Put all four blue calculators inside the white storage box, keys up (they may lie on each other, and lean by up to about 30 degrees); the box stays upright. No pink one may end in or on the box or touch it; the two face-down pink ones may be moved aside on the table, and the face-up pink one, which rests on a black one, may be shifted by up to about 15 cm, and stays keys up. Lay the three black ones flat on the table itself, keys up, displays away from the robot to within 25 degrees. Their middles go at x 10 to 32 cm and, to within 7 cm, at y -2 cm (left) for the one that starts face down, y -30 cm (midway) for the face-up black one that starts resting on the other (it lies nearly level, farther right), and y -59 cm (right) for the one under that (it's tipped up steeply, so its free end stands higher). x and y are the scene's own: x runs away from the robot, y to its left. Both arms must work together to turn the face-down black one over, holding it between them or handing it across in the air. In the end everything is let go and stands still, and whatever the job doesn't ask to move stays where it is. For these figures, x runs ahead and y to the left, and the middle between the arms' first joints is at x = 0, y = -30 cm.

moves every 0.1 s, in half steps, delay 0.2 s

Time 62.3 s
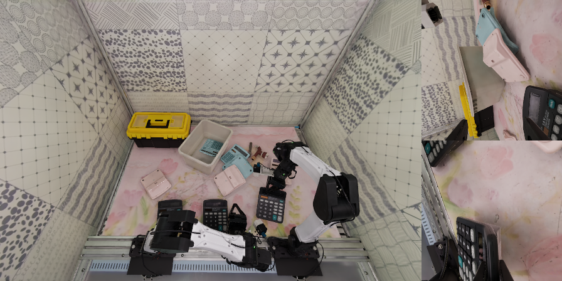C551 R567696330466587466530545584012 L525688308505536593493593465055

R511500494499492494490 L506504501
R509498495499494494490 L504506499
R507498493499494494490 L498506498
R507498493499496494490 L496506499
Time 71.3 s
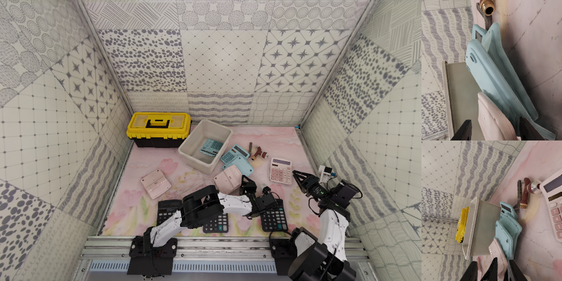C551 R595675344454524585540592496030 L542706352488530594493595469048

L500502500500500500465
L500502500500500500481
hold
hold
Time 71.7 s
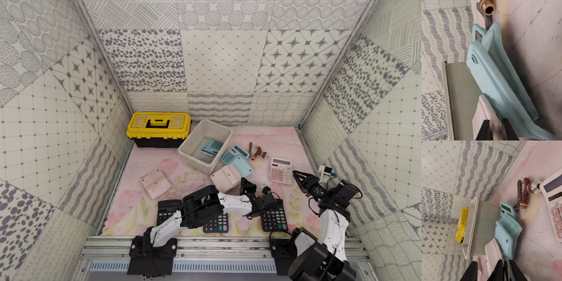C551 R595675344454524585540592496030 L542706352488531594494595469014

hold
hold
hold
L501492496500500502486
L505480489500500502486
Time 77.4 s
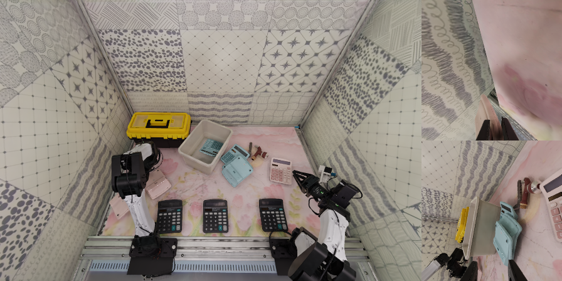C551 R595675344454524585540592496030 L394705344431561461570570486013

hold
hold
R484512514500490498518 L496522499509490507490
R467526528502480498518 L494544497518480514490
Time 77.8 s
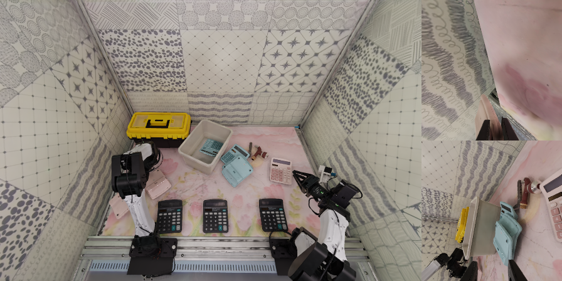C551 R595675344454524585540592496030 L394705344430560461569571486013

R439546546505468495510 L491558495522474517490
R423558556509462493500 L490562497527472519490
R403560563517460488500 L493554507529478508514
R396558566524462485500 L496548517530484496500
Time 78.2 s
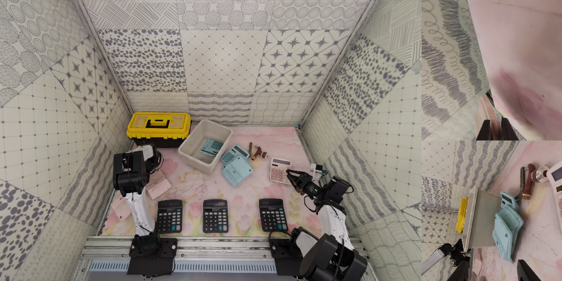C551 R588681348442525578538592499048 L394710343430558458567574492013

R396550556526470486500 L496532517523490493533
R406542551525478491500 L494522515519492493521
R430530535516488496500 L489512509515494494511
R447526523506494501500 L487504508515494494500
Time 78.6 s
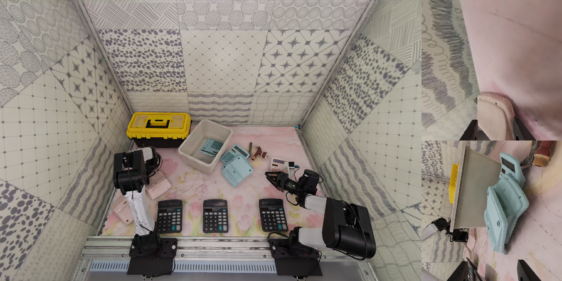C551 R568698354424527560538592507048 L392715343431559458565576501041

R474508516506502501500 L506494517515496494500
R490498513506504501500 L528482531516496496500
R500490512508506499500 L531448534516496496500
R502490512506504499500 L528418531516494496500
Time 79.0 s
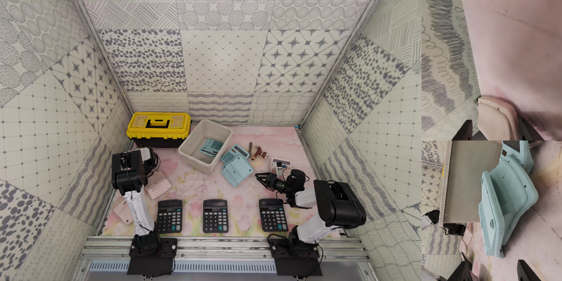C551 R560704355421527555538592510048 L391715343432560457566575501047

R499494508 L554400515530494482500
R499496506 L583390503544492468500
R499496506 L627398502568498449500
R499498504 L654420506584500433500
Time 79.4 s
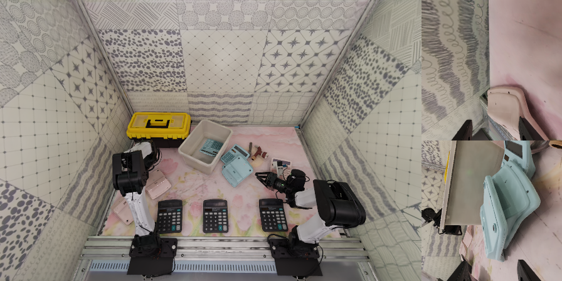C551 R560703356422526556538592511048 L395704347433563462567574504047

L670444508588508420500
L676458520590512414500
L680458533591522410500
L683448539591530408500
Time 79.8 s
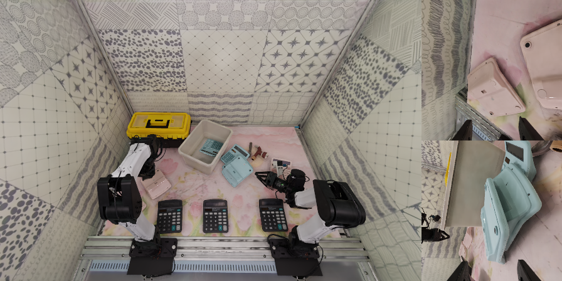C551 R560702357422525557538592512048 L414687344451587492584549523047

L682432537591538406500
L684416537591546406500
L683400527589556408500
L682386519587562412500
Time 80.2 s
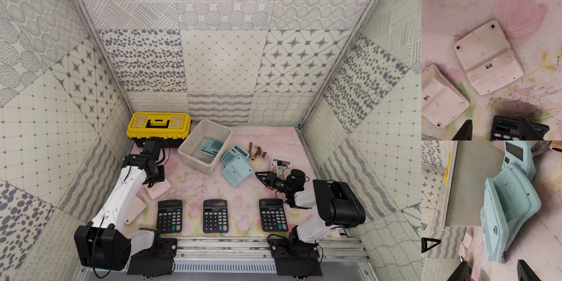C551 R560702357422525557538592511048 L437681341488594532598506519047

L668378506582564419500
L653372496577564425500
L626380492568558437500
L607384488562552446500
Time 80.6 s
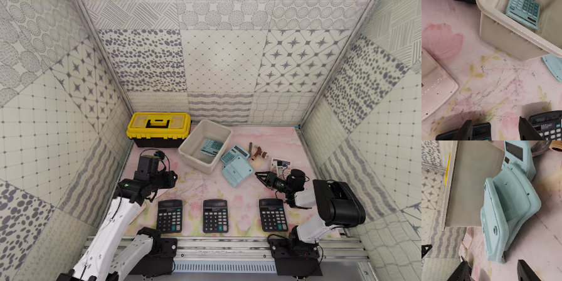C551 R560702357422525557538592511048 L458672338530575558595470490047

L578404496547540460500
L557420503536528469500
L539432509529518476500
L532442510524514481500
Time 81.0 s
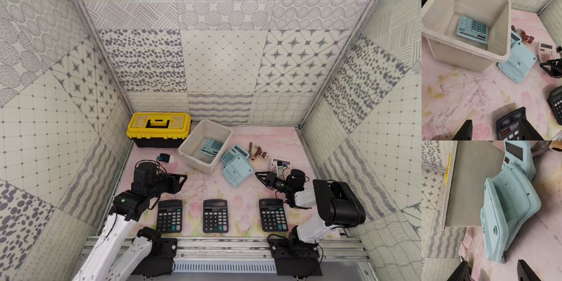C551 R560702357422525557538592511048 L469664334554556563584457466047

L529446508522514481500
L527448509522514483500
L525450509522512483500
L519458510519508488500
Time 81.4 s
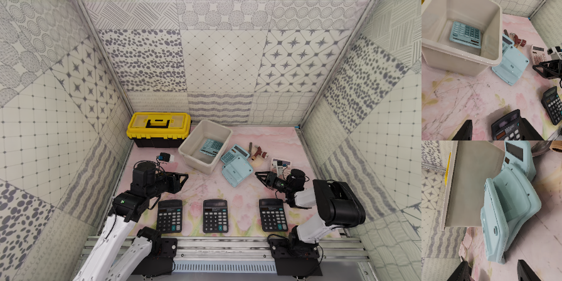C551 R560702357422525557538592511048 L471661334558552563581456462047

L511466509515504490500
L507476509511502494500
L503484508508500497500
L501494506
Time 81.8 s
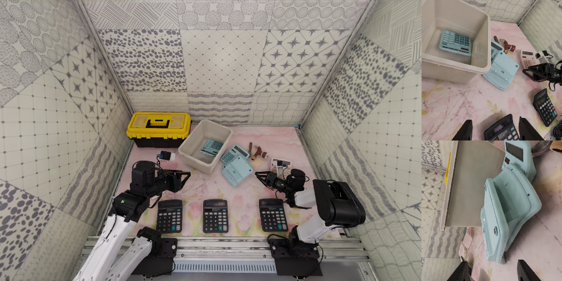C551 R560702357422525557538592512048 L474658335563545563577454456047

hold
hold
L498504500
L498504500
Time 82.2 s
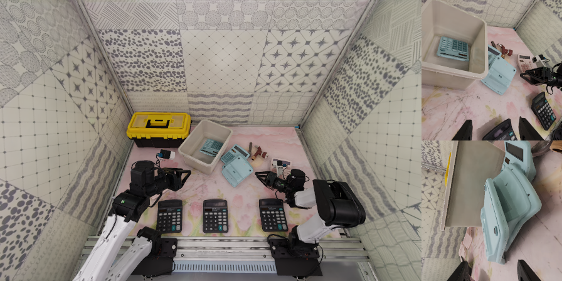C551 R560702357422525557538592512048 L474656336564542564576454454047

L498504500
L496504501
L496504501
L496504499
L498504498
L498504500
L498504500
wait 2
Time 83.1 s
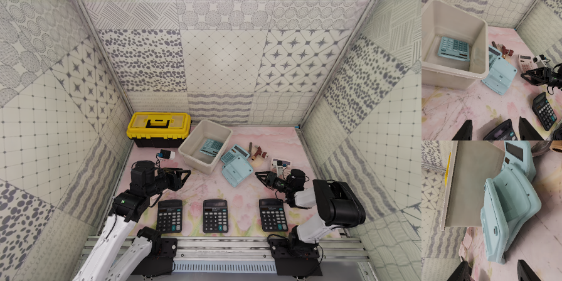C551 R560702357422525557538592511048 L474656336564543564577454455047

hold
hold
hold
hold
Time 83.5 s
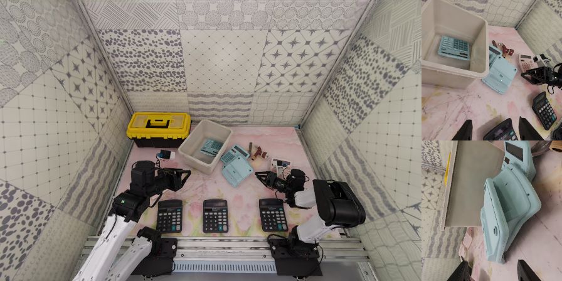C551 R560702357422525557538592511048 L474656336563543564577454455047

R489508507 L520496518500496486500
R480516517502500500500 L541492535500490472500
R475518523504500499500 L565484554499482448500
R480512531508504499500 L579468568499472428500
R484498534512506500500 L584450570496466404500
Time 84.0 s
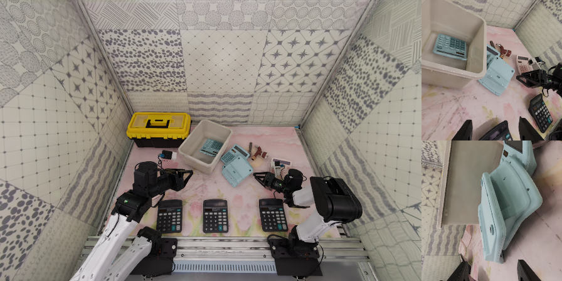C551 R557705357420527554538592510048 L478658337566541563574448457047

R484490532510508501500 L581430564495462388500
R482486533508508501500 L566416546492462374500
R478486533508508501500 L552402530491466366500
R480492533506508501500 L532396514489472368500
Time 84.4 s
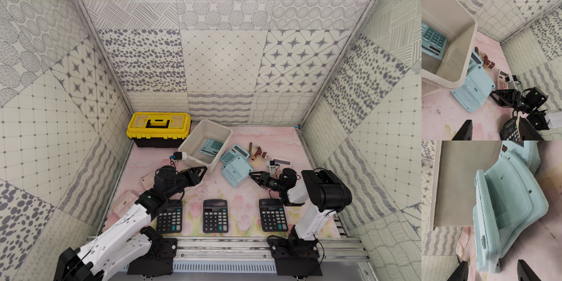C551 R553708360420526554538592512048 L493664344570525567555421473047

R482496529502510502500 L519400504487478373500
R493494523502510502500 L510404503490486388500
R500492518502510502500 L506414503490492405500
R508492513502508500460 L497426506497494432500
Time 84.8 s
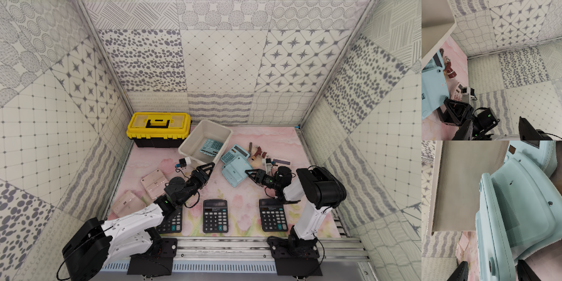C551 R548707363419525554538591514048 L502660345567497574509401488047

R507494511502508500460 L490442501502496455500
R505496509502506500472 L490456499505496473500
R507496509502506500485 L494470499504498483500
R507496509502506502485 L498480498503498490500
